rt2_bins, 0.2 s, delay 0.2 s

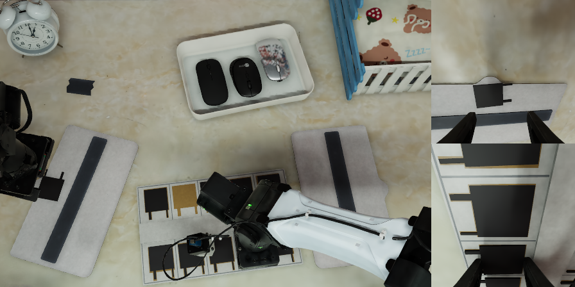R 165 -61 18, -1 -1 -100, 99 12 -1, 44. L 294 336 61, 15 2 -99, 97 -20 14, 56. Camera 10 13 868, 39 -1 -92, 0 -100 1

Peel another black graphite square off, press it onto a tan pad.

0 129 129 130 130 127 128 82 128 128 128 128 128 128 89
